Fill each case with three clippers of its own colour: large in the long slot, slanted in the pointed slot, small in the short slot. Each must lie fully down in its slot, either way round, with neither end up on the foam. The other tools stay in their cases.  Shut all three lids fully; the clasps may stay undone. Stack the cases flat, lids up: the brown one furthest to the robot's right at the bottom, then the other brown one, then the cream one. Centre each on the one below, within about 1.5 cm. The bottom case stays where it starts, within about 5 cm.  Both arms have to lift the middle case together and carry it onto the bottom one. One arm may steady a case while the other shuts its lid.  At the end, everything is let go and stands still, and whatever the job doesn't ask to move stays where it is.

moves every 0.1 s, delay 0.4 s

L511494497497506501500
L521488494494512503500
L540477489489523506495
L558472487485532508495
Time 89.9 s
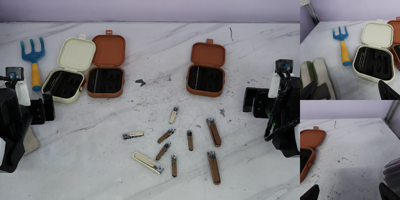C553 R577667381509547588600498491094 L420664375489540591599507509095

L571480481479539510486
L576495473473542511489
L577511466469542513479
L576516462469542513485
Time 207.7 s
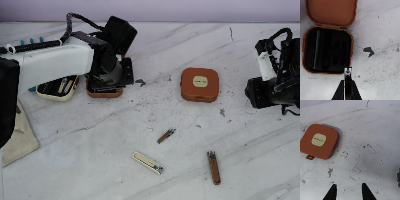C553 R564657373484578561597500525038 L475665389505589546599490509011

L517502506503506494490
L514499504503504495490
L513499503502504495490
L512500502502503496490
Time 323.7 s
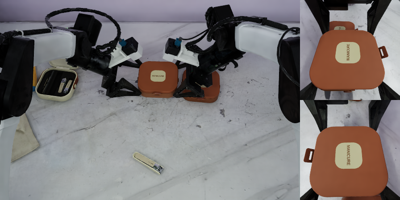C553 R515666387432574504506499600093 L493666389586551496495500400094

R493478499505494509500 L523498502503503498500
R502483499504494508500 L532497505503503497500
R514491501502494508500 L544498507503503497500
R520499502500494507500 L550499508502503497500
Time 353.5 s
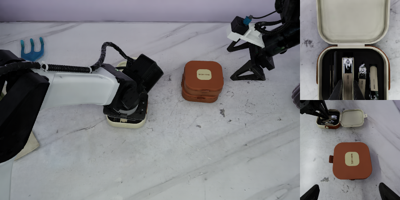C553 R551653392427568505506499600093 L482677372491588546599514492017

L493504497498498502500
L493504497498498502500
L493504498498498502500
L493504497498498502500
L494504498498499502500
L493504498
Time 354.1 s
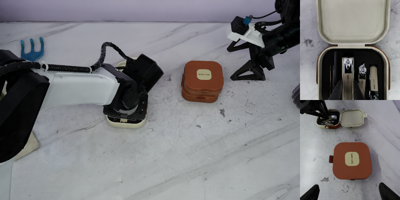C553 R551653392427568505506499600093 L482677372491588546599514493017

L494504498
L494504497
L494504497
L494504498
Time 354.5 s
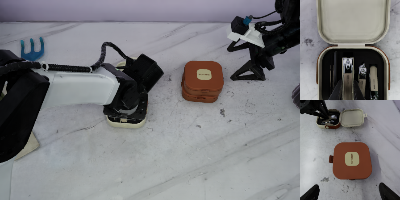C553 R551653392427568505506499600093 L482677372491588546599514494017

L494504498
L493504498
L494504498
L494504497
L494504497
L494504498
L494504497
L494504498
L497496503502499501514
L501489508505499499508
L501477508505499499500
L502464508505499499500
L503452508507500496510
L503444508510501494510
L502454506514502491526
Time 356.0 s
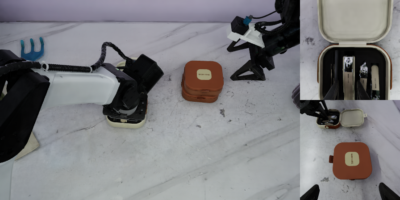C553 R551653392427568505506499600093 L481678372489589545599515494026

L504467507517503488521
L503483505516503488523
L505490508515503489512
L509484513514503490506
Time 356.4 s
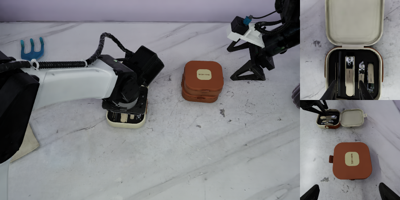C553 R551653392427568505506499600093 L482670373491588547599513494038

L510478515513502491500
L509474514511502492500
L506475511510501494500
L504478509508501495500
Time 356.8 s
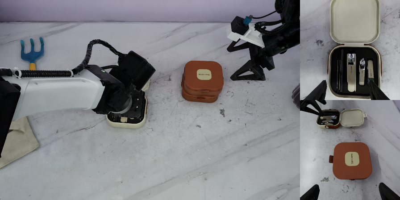C553 R551653392427568505506499600093 L480670371497585553600507494065

L503480508507501496500
L503481507507501496500
L503481507507501496500
L503481507507501496500
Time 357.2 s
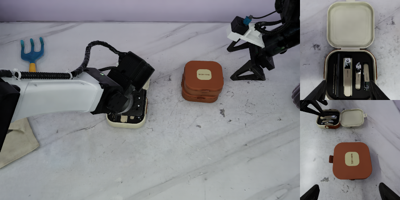C553 R551653392427568505506499600093 L482669372501583556600504493065

L503481507507501496500
L503481507507501496500
L502482507506501497500
L501488506505501498500
L500496503
hold
L498501501
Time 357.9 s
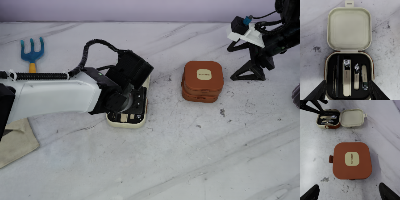C553 R551653392427568505506499600093 L483666373503581559600502493065

L498500501
L498500501
L498500501
L498500501
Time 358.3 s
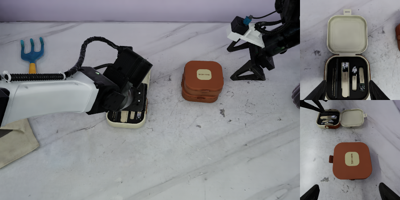C553 R551653392427568505506499600093 L484664374505579561600500492065

L498500501
L497500501
L498500501
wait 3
L500500514
L500501527
L503501548500500499491
L505505563499500499491
L507510569498501499489
L507512566497502500493
L507515562495503500490
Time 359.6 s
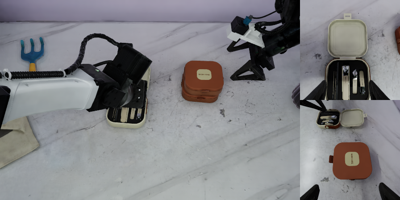C553 R551653392427568505506499600093 L484663378505578563600500492064

L506516560494504501494
L504527544492503502500
L502538527490503504500
L500546506488503504500
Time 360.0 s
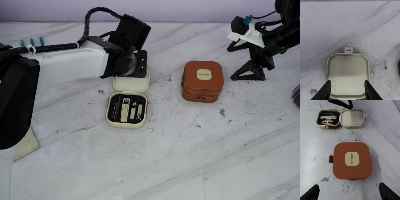C553 R551653392427568505506499600093 L485662402505576565600498495050

L500546498489503504500
L501541494491502503500
L502536497494502502500
L502528498495501501500
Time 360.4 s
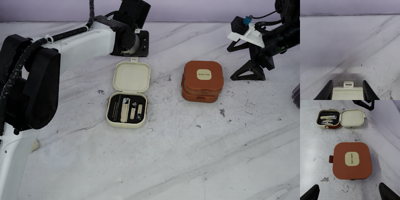C553 R551653392427568505506499600093 L486663418506576565600497495046

L502523499496501500500
L502519500497501500500
L502517500
L502517500
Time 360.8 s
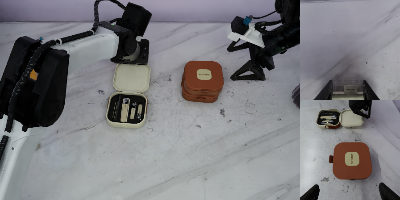C553 R551653392427568505506499600093 L485672418504580560600500493046

L502517500
L502517499497501500500
L502517499497501500500
L502515499
L502511500
L502510500
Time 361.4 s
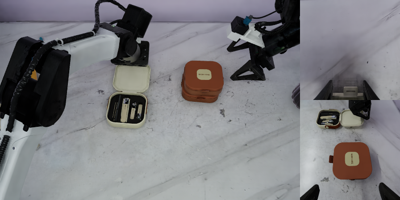C553 R551653392427568505506499600093 L486674418504581559600501493046

L502509500
L501506501
L501504501
L501503501
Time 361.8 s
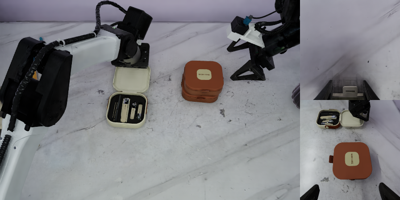C553 R551653392427568505506499600093 L486676418504581558600501493046

L502502501
L501502501
L501502501
L501501501
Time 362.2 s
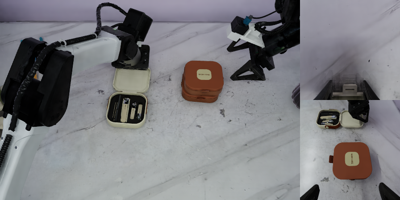C553 R551653392427568505506499600093 L486678417504582557600501492046

L501502501
L501502501
L501502501
L501502501
L501502501
L501502501
L501502501500500500468
L501502501500500500468
L501501502500500500483
L500501502500500500494
L500501502500500499494
L500500501500500499494
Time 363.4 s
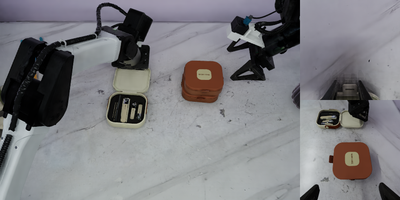C553 R551653392427568505506499600093 L486678417504582557600501492026

L501500501500500500504
L502500501
L501487502502500500500
L500474505504499500500
L501458506509499499500
L501443507514499498500
L499442494514499498500
L499443483514500499500
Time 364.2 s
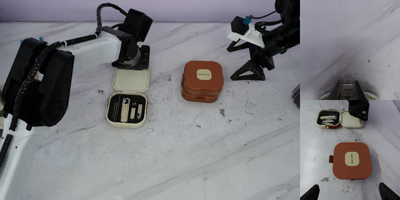C553 R551653392427568505506499600093 L486678417504582557600501492021

L500455485511500499500
L502468493508500499500
L502480500506499499500
L500484501505498499500
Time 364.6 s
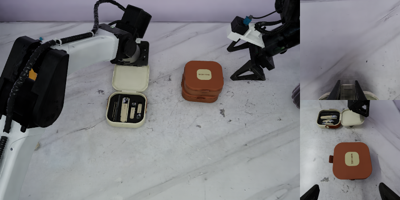C553 R551653392427568505506499600093 L485671416504579561600501492021

L500484501504498499500
L500484501504499499500
L500484501504499499500
L500484501504499499500
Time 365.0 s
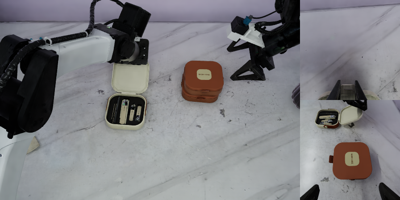C553 R551653392427568505506499600093 L486665414505576565600501491021

L500484501504498499500
L500484500504498499500
L499484501504499500500
L499485501504499500500
L500484500504499499500
L500484500504498499500
L500484500504498499500
L500484500504499500500
L499484500504499500500
L499484500504499500500
L499484500504498499500
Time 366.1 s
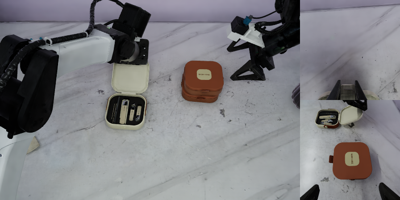C553 R551653392427568505506499600093 L486666414505576565600501491021

L499484500504498499500
L499484500504499500500
L500484500504499500500
L500484500504499500500
L499484500504499499500
L499484500504499499500
L501464502516498498500
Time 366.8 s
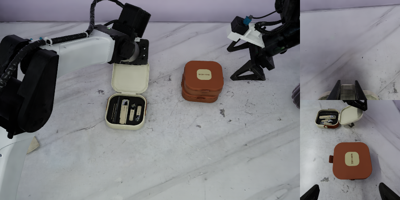C553 R551653392427568505506499600093 L486666414505576565600501491021

L502444504528497496500
L501432494535497495500
L502425488538497495500
L500426481540497494500
L499428478541496493500
L497436472541496493500
